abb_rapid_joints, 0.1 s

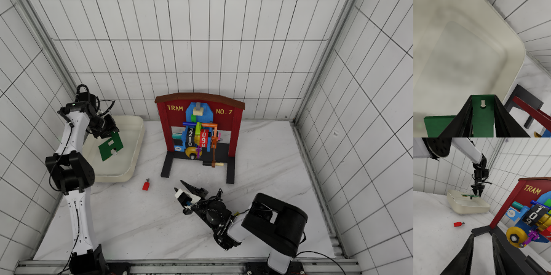R joints 58 100 23 81 12 -27, 251 31 162, 69 72 6, 63 -64 44, 28. L joints 10 142 145 -73 15 -23, 550 365 126, 38 -20 -90, 44 -82 36, 32. Camera -120 -62 880, 64 0 -76, 0 -100 0
T_ROB_R: MoveAbsJ [57.9,100.1,23.2,81.0,11.8,-27.0], vmax, fine, tool0;
T_ROB_R: g_MoveTo 28.1;
T_ROB_L: MoveAbsJ [10.4,142.0,145.2,-72.7,15.2,-23.2], vmax, fine, tool0;
T_ROB_L: g_MoveTo 31.7;

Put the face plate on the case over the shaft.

T_ROB_R: MoveAbsJ [57.6,101.2,23.7,80.6,11.4,-25.9], vmax, fine, tool0;
T_ROB_R: g_MoveTo 28.7;
T_ROB_L: MoveAbsJ [8.2,136.2,141.9,-76.3,17.6,-30.3], vmax, fine, tool0;
T_ROB_L: g_MoveTo 0.0;
